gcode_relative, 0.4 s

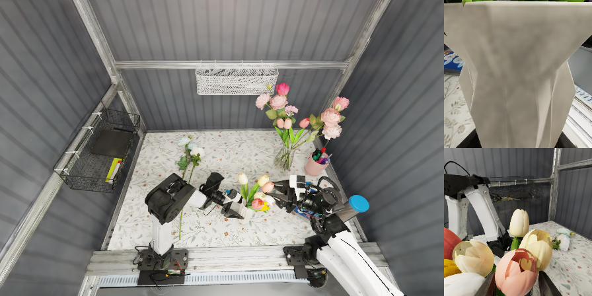R 173 -116 285, 34 94 7, 94 -34 -6, 40. L 168 -38 93, -45 -88 -12, -89 45 2, 61. Camera -122 65 891, 63 -2 -78, -3 -100 0

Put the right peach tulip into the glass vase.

T1 G91 G1 X0.2 Y-0.1 Z0.0 A0.0 B0.0 C0.1 S40.2
T2 G91 G1 X0.0 Y0.0 Z0.0 A0.0 B0.0 C0.0 S44.4
